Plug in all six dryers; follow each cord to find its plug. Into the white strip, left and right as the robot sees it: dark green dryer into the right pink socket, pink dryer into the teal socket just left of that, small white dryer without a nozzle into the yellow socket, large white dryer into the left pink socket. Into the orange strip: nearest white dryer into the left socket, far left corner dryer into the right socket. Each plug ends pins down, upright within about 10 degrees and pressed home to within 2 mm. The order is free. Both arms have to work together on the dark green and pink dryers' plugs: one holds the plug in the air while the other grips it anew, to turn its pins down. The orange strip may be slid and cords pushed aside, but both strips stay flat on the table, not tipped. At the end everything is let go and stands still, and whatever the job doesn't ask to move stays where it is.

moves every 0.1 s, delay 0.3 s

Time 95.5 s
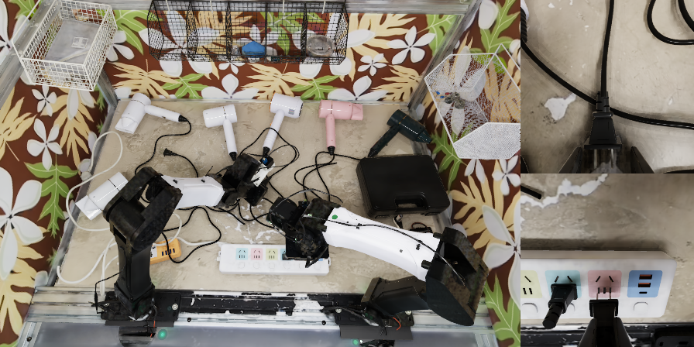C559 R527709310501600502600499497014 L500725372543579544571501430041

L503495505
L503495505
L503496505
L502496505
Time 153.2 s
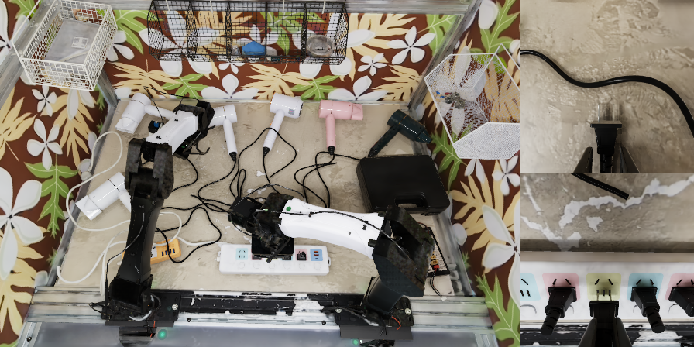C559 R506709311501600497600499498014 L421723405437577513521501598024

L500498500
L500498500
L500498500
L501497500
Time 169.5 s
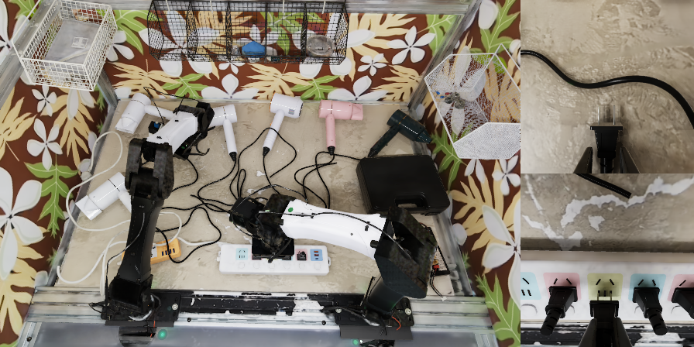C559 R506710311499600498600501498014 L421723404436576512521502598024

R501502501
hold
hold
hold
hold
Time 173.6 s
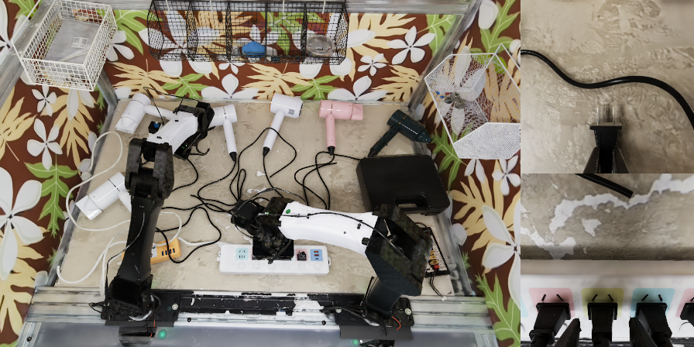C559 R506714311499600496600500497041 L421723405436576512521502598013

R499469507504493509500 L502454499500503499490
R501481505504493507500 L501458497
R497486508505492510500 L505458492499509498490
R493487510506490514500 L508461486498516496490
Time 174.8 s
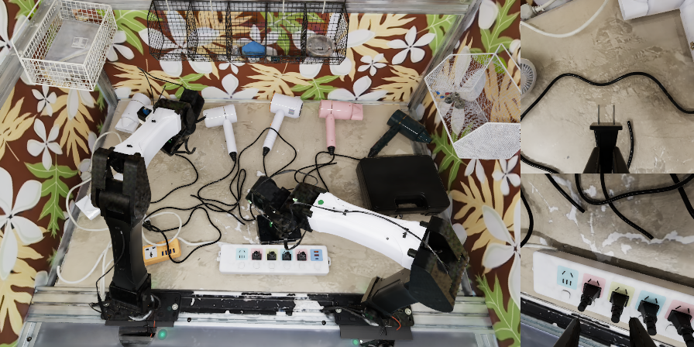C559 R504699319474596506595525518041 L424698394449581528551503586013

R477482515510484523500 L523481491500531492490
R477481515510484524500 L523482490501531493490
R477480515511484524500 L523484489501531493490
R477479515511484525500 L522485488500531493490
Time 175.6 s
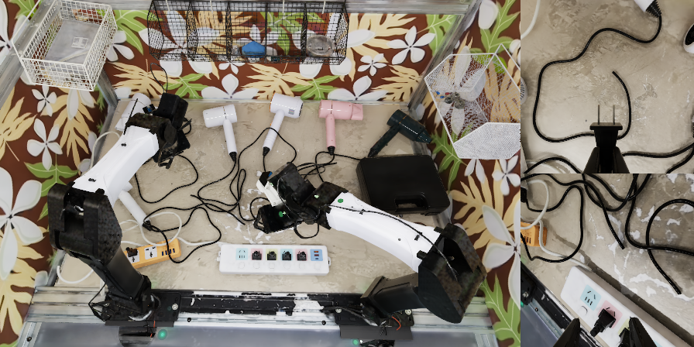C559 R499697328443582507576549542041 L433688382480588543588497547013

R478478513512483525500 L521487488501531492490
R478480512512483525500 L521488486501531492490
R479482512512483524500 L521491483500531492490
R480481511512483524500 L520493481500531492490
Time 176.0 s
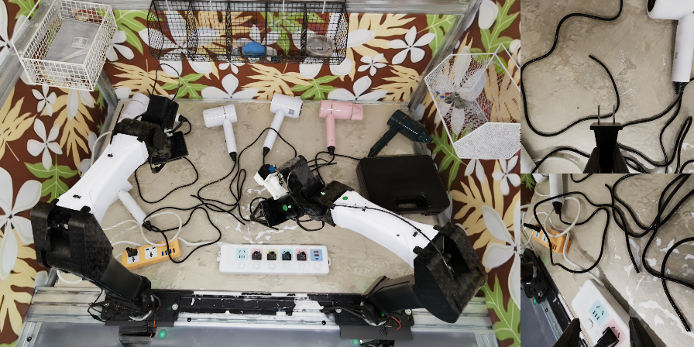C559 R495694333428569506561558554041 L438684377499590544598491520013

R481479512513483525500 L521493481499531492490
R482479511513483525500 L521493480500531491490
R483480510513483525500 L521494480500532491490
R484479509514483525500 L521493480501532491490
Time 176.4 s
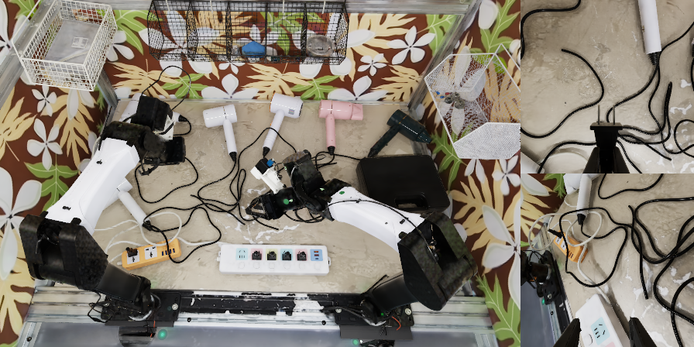C559 R492693337417556501543564564041 L442681372516590540599486494013

R485479509514483525500 L521494479501532491490
R486479508514483525500 L522494479500531490490
R487479508514483525500 L521494479501531490490
R488477509515483525500 L521494479501531489490
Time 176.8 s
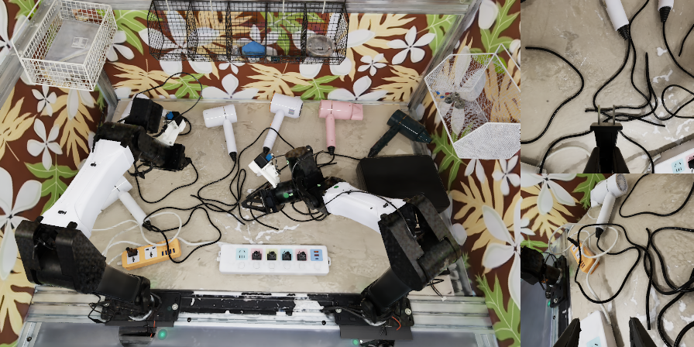C559 R488692342408540495524565572041 L447681366531590530592479468013

R488474510516483525500 L521494480501531489490
R488472512516483526500 L521495481501531489490
R489472511516483525500 L522497482500531489490
R491475510516484525500 L522499482500531488490
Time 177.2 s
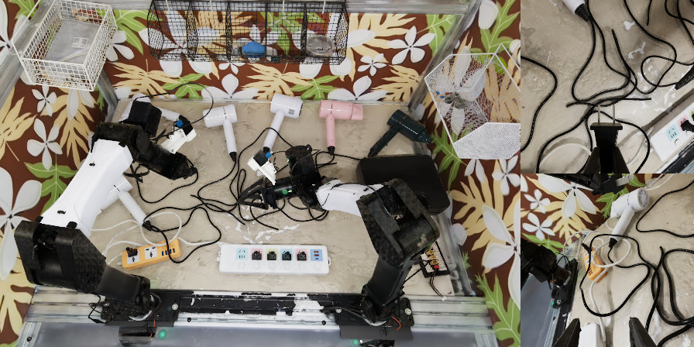C559 R485694345404524486504563578041 L451681358543589517579473445013

R489476505515485522500 L521502482500530488490
R489476500514488518500 L520502483500527489490
R490476496513490515500 L518501487501523489490
R491477493511493511500 L516500491501517490490
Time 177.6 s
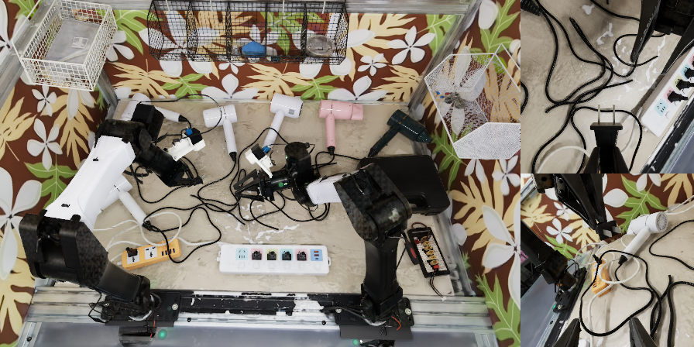C559 R481693351403507476483556581041 L455682352551586502559467427013

R490482491509494508500 L514499494501513491490
R490487489506495505500 L513499496500509492490
R490490491505497504500 L512500497499508493490
R490493493504498503500 L512500497499507493490
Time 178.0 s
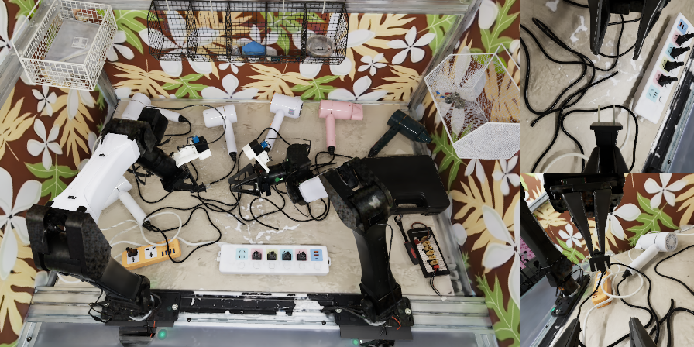C559 R478690352405498470473547584041 L457683349554584492543464417013

R490495495504498502500 L512500497499506493490
R492495497504499502500 L511499498499505493490
R494495499504500502500 L510499498498504494490
R496495500503500502500 L510499499498503494490
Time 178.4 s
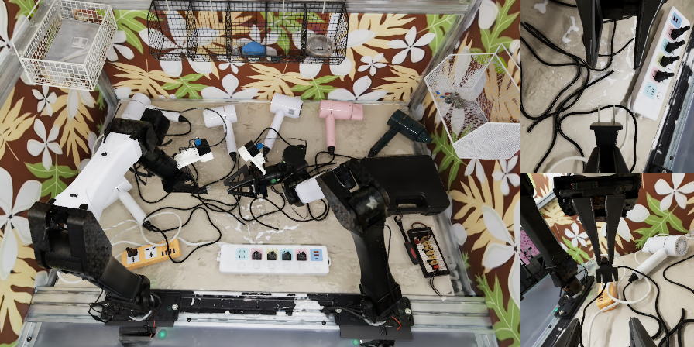C559 R476688350406497467469545584041 L458684348555583489537464414013

R496495499503500502500 L509499499498503494490
R497494499503499503500 L509498500499502494490
R497494499504499503500 L509498500499502494490
R497495499503499502500 L508498500499502495490
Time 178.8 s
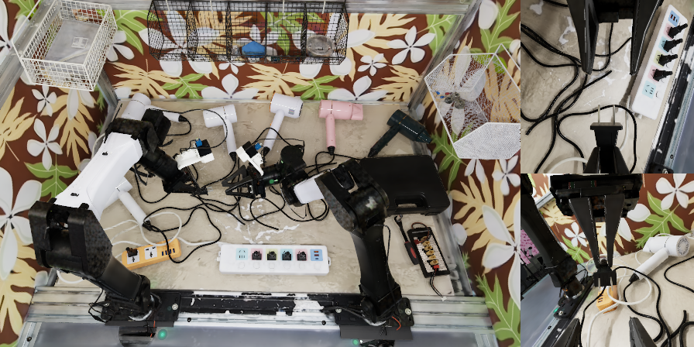C559 R475688349406497467469545584041 L458684347555583488536464414013

R498497499 L506499500499501496490
L504499501
L502498501
hold
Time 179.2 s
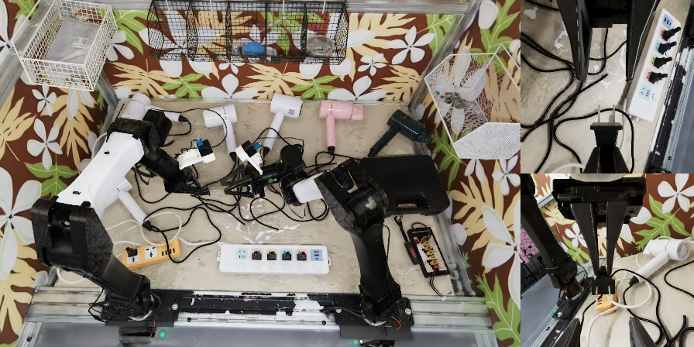C559 R474687349406496466468543584041 L460684347558581486533462414013

hold
hold
hold
R494498497501499498500
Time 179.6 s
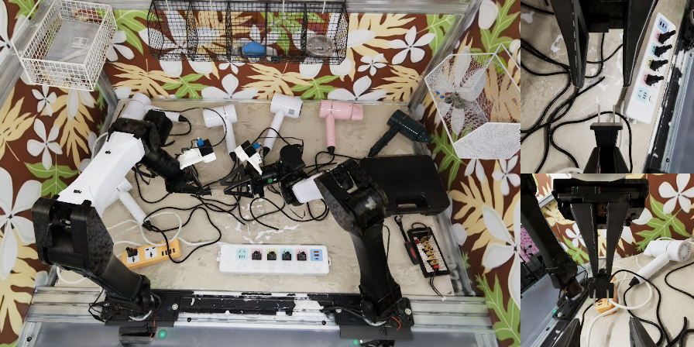C559 R474687349406496466468542585041 L461684347559579485532460414013

R489496495502498497500
R486494494502498495500
R490491495502498496500
R493489496
R494490497
R493492496
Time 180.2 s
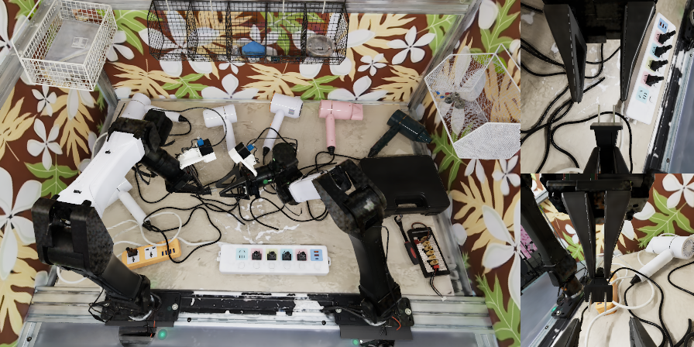C559 R470688348407499463467543584041 L461684347559579486532461414013

R492491495
R492489496
R493490497
R496490499
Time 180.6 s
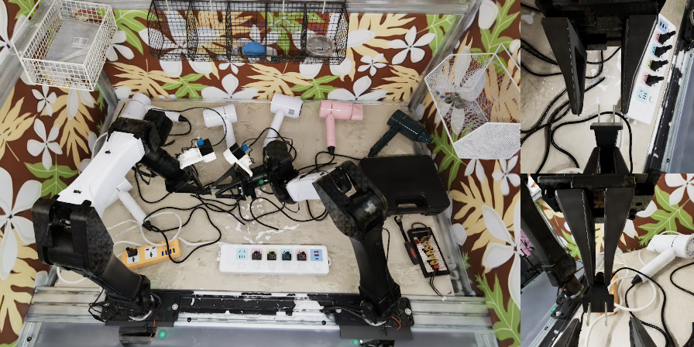C559 R468688347407501463467543584041 L461684347559579486532461414013

R499491500
R500492500
R501492500
R501492500
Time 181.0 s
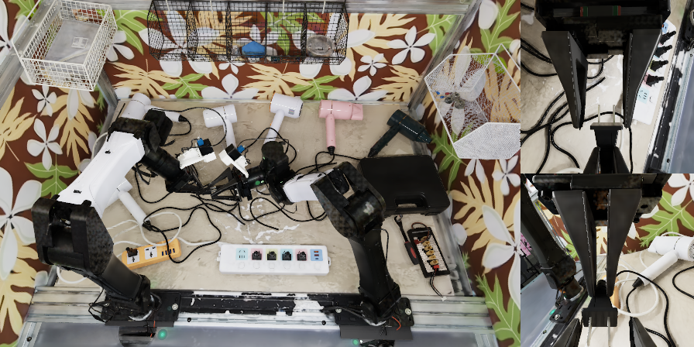C559 R466687346407501463467543584041 L461684347559579486532461414013

R501492500
R501492500
R501492500
R500495500
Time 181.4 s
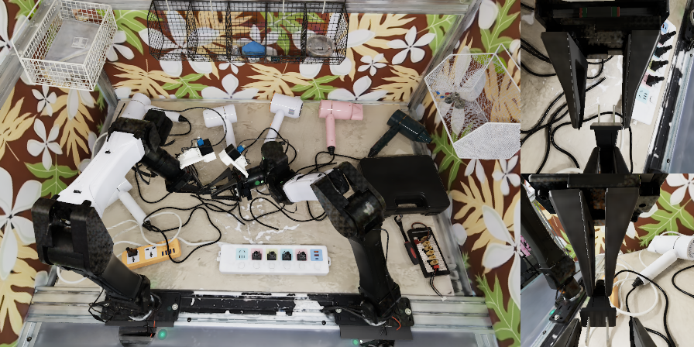C559 R465688346407502463467543584041 L461684347559579486532461414013

hold
hold
hold
hold
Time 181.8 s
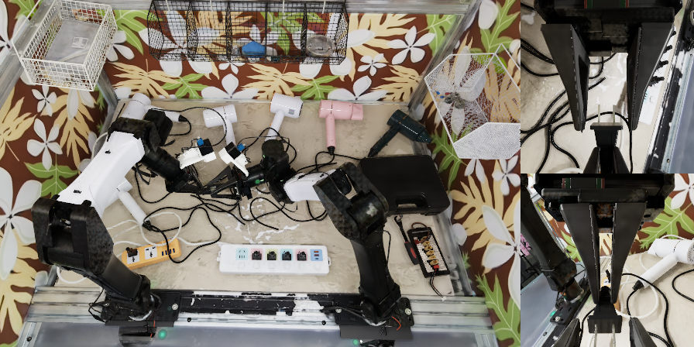C559 R466685346407501463467542585041 L461684347559579486532461414013

R500501500500500500460
R500501500500500500460
R500501500500500500476
R500501500500500500476
R500501500500500500476
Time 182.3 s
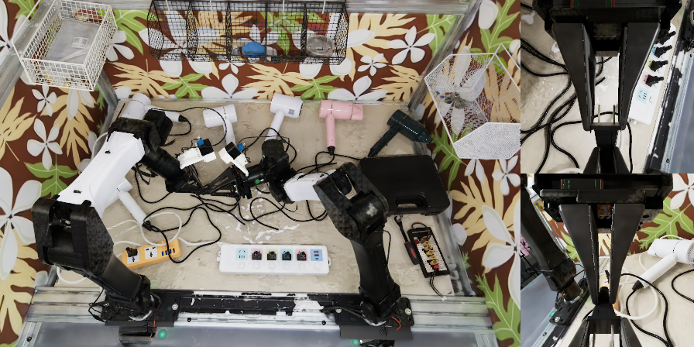C559 R465685346407501464467542585024 L461684347559579486532461414013

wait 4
L499501500501500501523
L499501500501500500523
L499501500500500500519
hold
hold
hold
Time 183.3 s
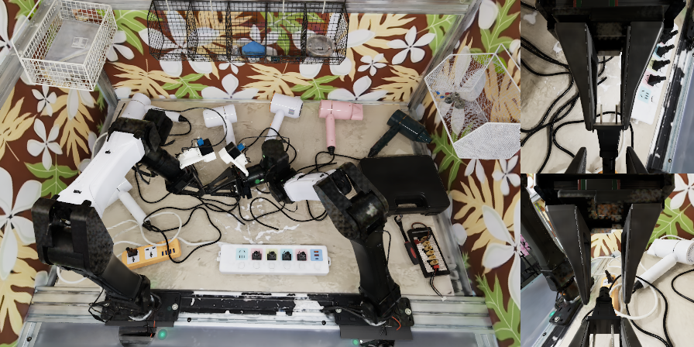C559 R465685346407501464467542585024 L460684347559580486532462413034

L497495499
L493490500
L493490499501499496500
L494493499503497492500
L495498496504495486500
L499498494507493481500
L501496496510492477500
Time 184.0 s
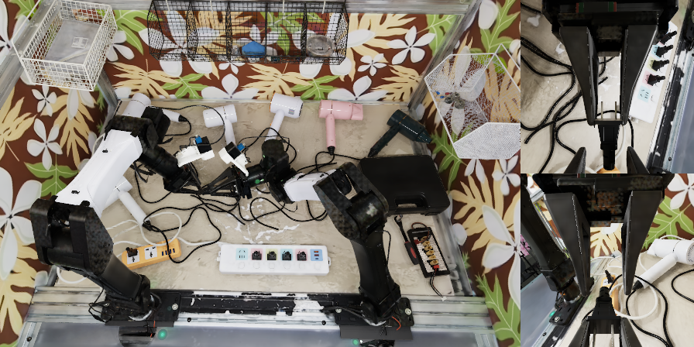C559 R465685346407501464467542585024 L459682348559580488533462413035

L503494500512492475500
L504493503513492474500
L505492504514492474500
L504491504514492474500
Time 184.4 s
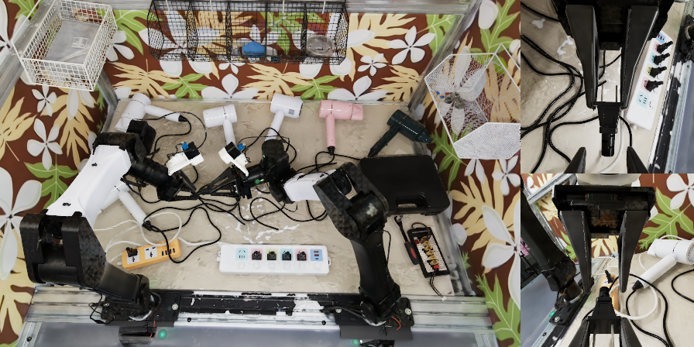C559 R465685346407501464467542585024 L456685345570571495535460415035

L504489504514491474500
L502489505514491473500
L502489504514491473500
L500488505515491473500
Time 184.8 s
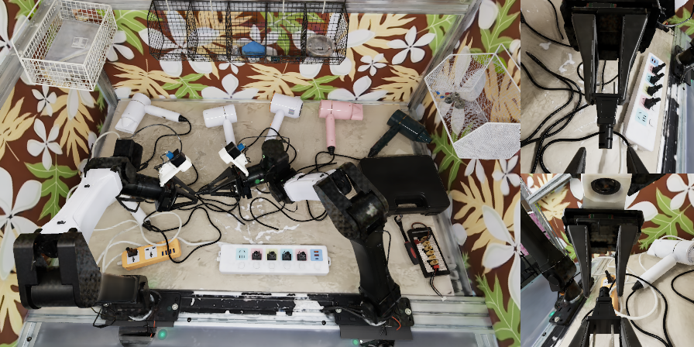C559 R465685346407501464467541585024 L456687344584554508535459416035

L500486505515491474500
L499483505516492475500
L498480506517493476500
L497478506517494479500
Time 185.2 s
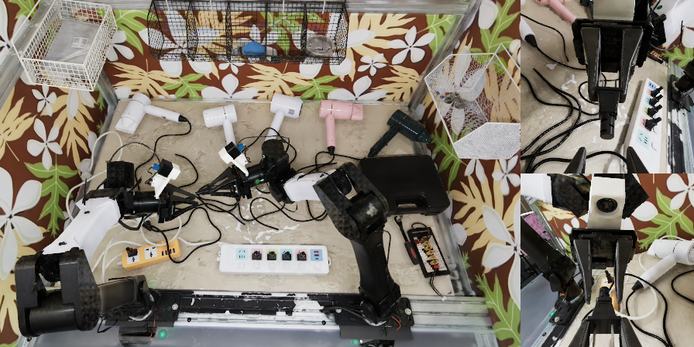C559 R465685346407501464467541585024 L456689343592533523536457417035

L496479503516495482500
L497481499514496486500
L498480496514498489500
L498478494514499493500
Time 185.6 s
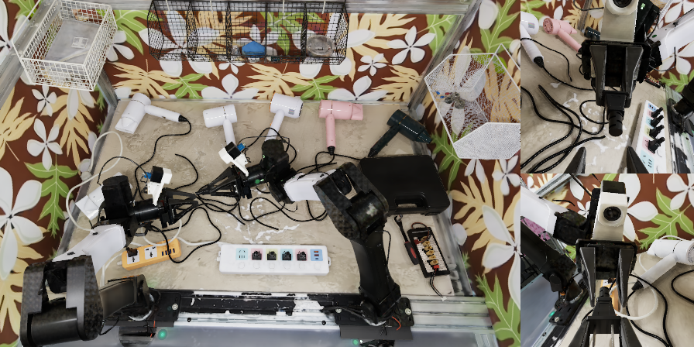C559 R465685346407501464467541585024 L456690344594515532535455418035

L499478494513500496500
L499479495512500498500
L499485496509500499500
L499492496506500500500
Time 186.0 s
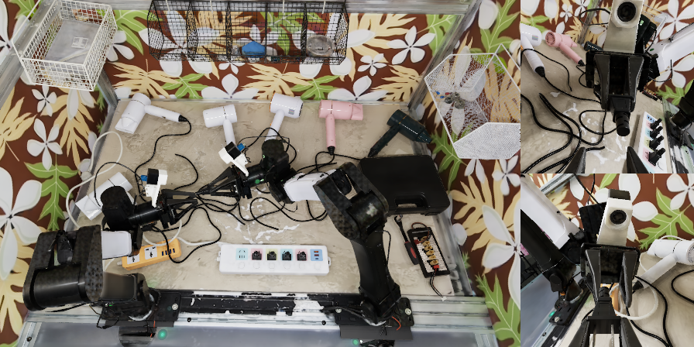C559 R465685346407501464467541585024 L455689345593505535533453418035

L499496496504500500500
L499498497503500500500
L499498498
hold
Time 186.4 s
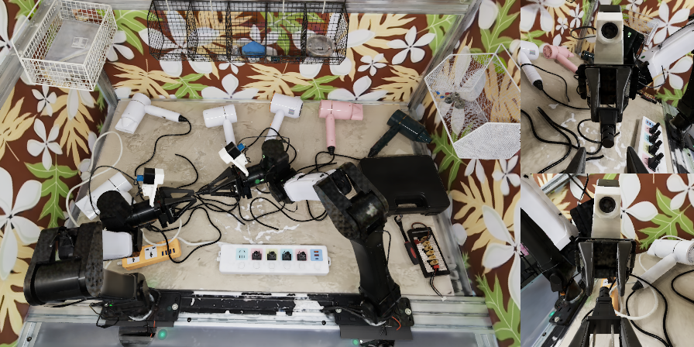C559 R465685346407501464467541585024 L455685345594501535532459415035

hold
hold
hold
hold
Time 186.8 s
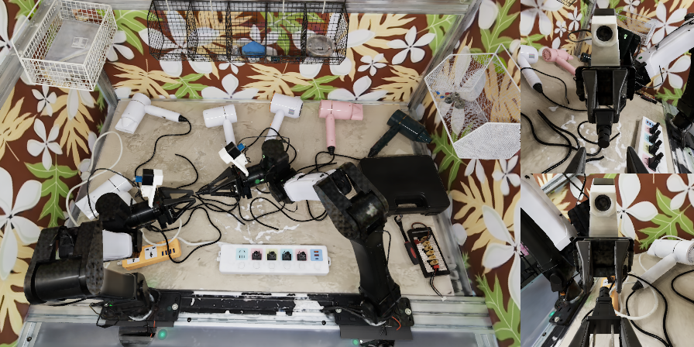C559 R465685346407501464467541585024 L455684344594500535532461414035

hold
L505500504498501502500
L509498507498502503500
L512495509498503504500
L510496510499502503500
L508501509498500502500
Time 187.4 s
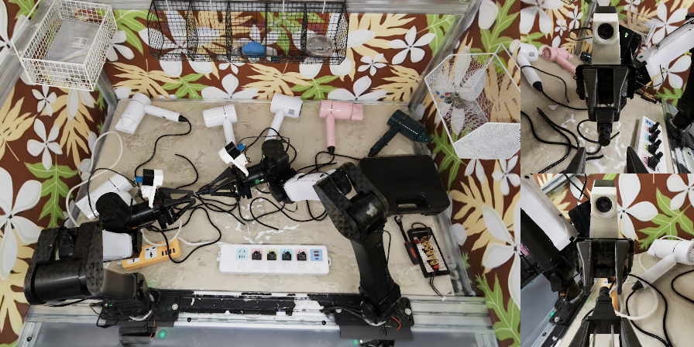C559 R465685346407501464467541585024 L455685344594501535532460414035

L508502508
L509500508
L509498509
L509497510
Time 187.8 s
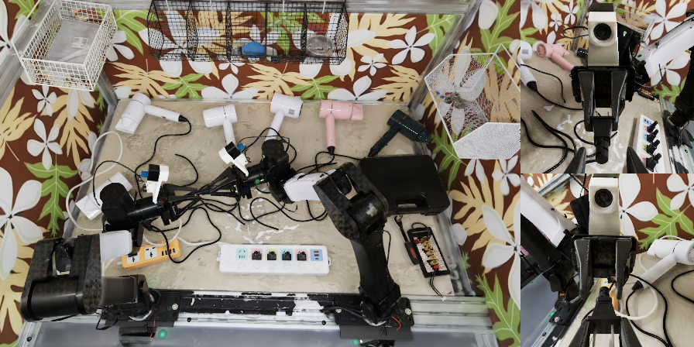C559 R465685346407501464467541585024 L458684345595503532530459414035

L508495510503498501500
L505494510503498501500
L502493509504498501500
L501493508504498501500
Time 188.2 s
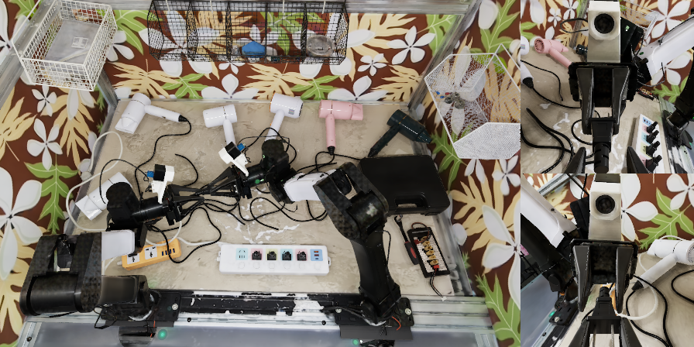C559 R465685346407501464467541585024 L461685345595504531530457415035

L502493507503499501500
L502493506503499501500
L502494505
L501497502
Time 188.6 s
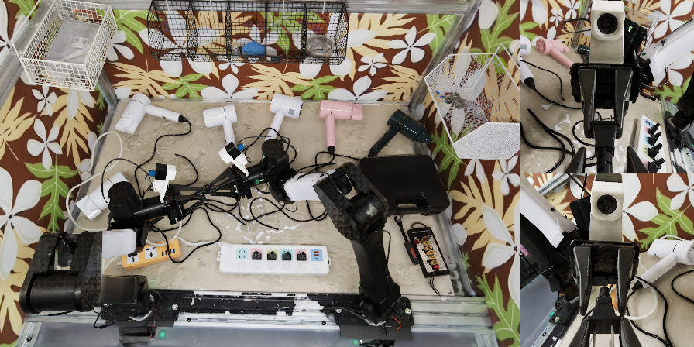C559 R465685346407501464467541585024 L461685346595505532531457415035

L500498500
hold
hold
hold
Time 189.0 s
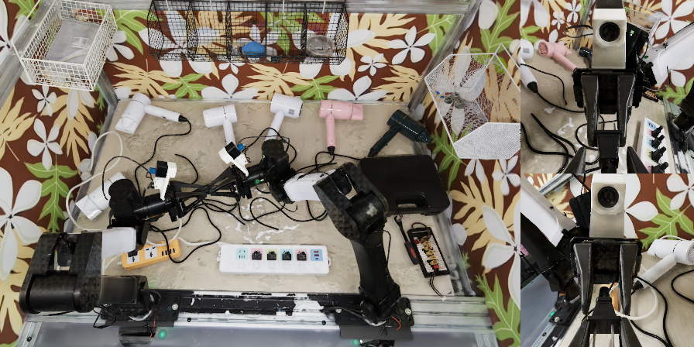C559 R465685346407501464467541585024 L462684348594505533532459415035

hold
hold
L500500500500500500464
L500500500500500500464
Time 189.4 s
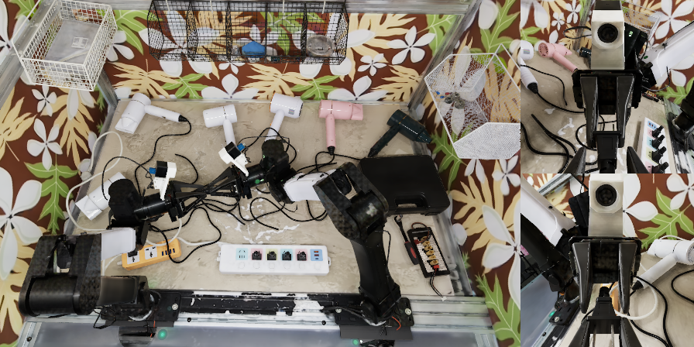C559 R465685346407501464467541585024 L462684347594505533532460414035

L501500500500501500485
L500500500500500500486
L500500500500500500486
hold
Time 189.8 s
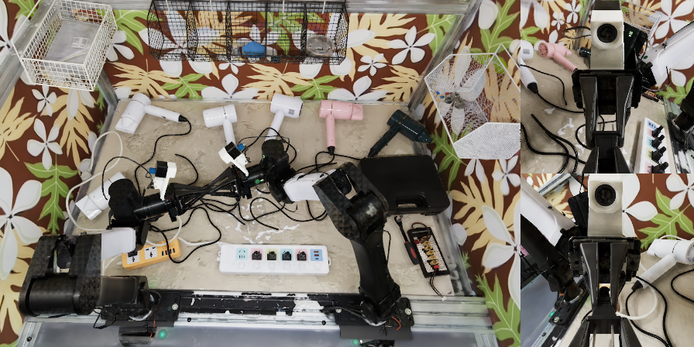C559 R465685346407501464468542585024 L462684347594505533532460414014

hold
hold
hold
R500500500500500500519
R500500499500500500519
R500500500500500500516
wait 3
R506500502 L499500500
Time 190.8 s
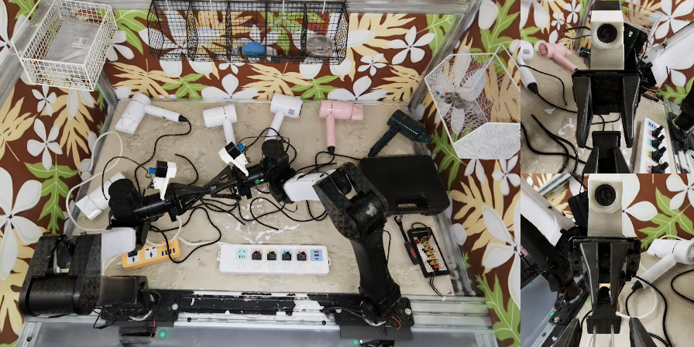C559 R465685346407501464468542585041 L462684347594505533532460414014

R512500504 L498500499
R521500508 L488499496
R528499509500501499500 L480499492
R533495510501504499500 L478500489495497504490
R534491507501505498500 L483503485490496507490
R533486503503506498500 L487506482484494510490
R533485503503506497500 L486515482477492511490
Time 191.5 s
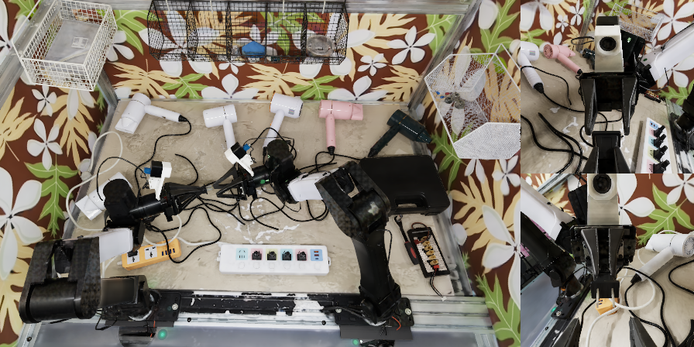C559 R470688348406502465470545584041 L458683348593505536535460415014

R534489504502507496500 L483526482471488511490
R534493504501508496500 L482529481469487512490
R534496504500508495500 L482527479470486513490
R534497503500508495500 L482522479471487513490
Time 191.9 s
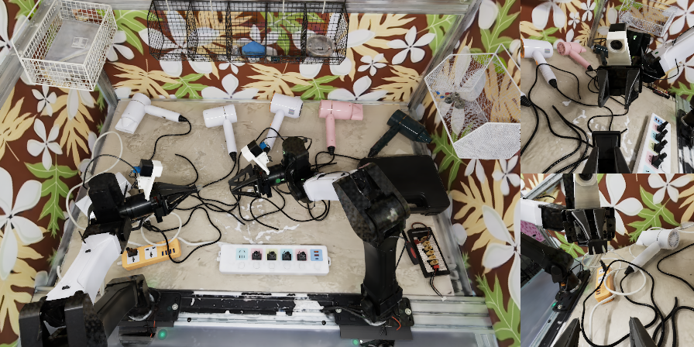C559 R480687350404505472477545586041 L453678345589516542545462419014

R533496504501508495500 L482519479473487513490
R534497504501508494500 L481518479474486513490
R534497503500508494500 L481517479474486514490
R535498502500508494500 L480515480475485514490
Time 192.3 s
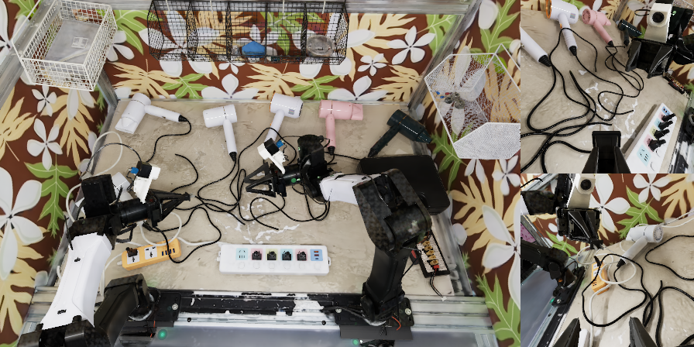C559 R491686351402509480487546588041 L447682341579538547561453437014

R535500500499508494500 L479513481475485514490
R534500500499508494500 L480513480475485514490
R534500499499508494500 L480513479475485513490
R534499499499508494500 L480513479475485513490
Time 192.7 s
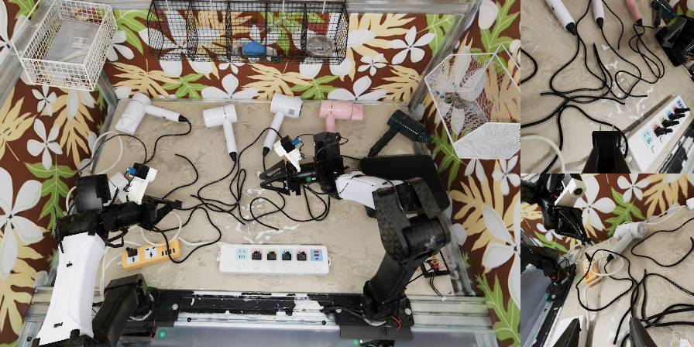C559 R501685353402515489497546589041 L442684337565559548576452455014

R535499498499508494500 L479513479475484513490
R534499498498507494500 L479511479475484514490
R534499497498507495500 L479511479475483514490
R534497498499507495500 L479511479476483514490
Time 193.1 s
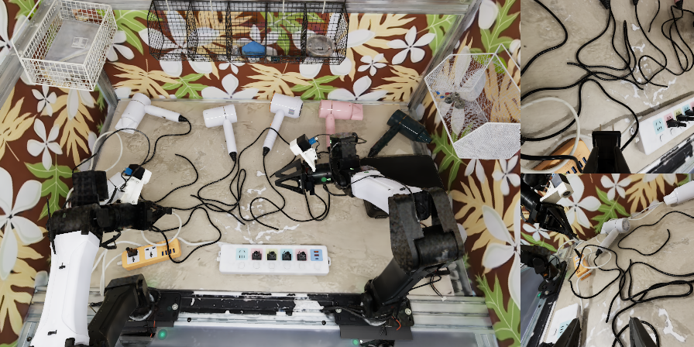C559 R511685355402520499508547588041 L436685333549576543587459474014

R533493499500507495500 L478511479476483515490
R533490500501507495500 L477510479476482515490
R532489500502507495500 L477508479476482515490
R532489500501507495500 L476507478477482516490
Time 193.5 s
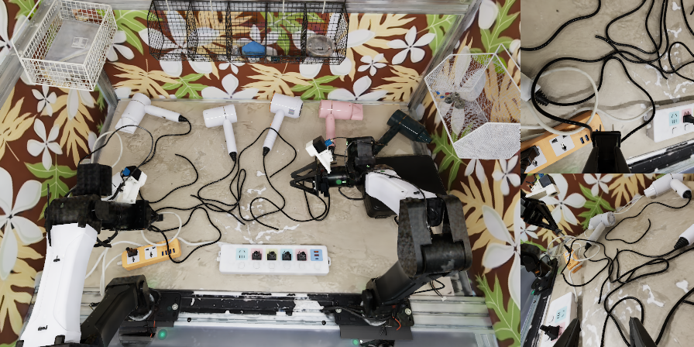C559 R522688356404526507519549585041 L430686329532589532595469493014

R532490499501507495500 L477513477478483516490
R532490500501507495500 L478519477478483515490
R528490498501505496500 L482527480483487512490
R522489497501504496500 L487532484487490509490
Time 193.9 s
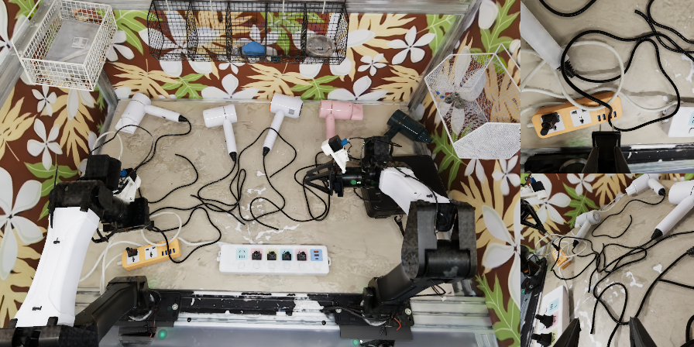C559 R532688357406531515529548583041 L425688326515597517598483511014

R516489496501503497500 L491535486490493506490
R513490496 L494530491493495504490
R511489496501502499500 L495525495495496503490
R509488498 L496521496496496503490
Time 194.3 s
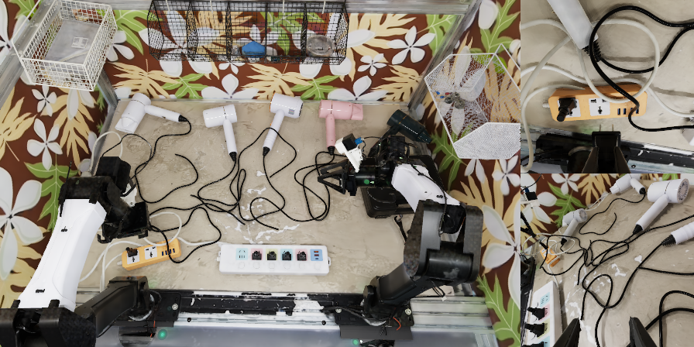C559 R540687359409535522537546581041 L421694322503600504597496523014

R507489497 L497519495496497502490
R506488497501501500500 L497518494496497502490
R506489498 L498517493496498502490
R506489498500501500500 L498517492496498502490
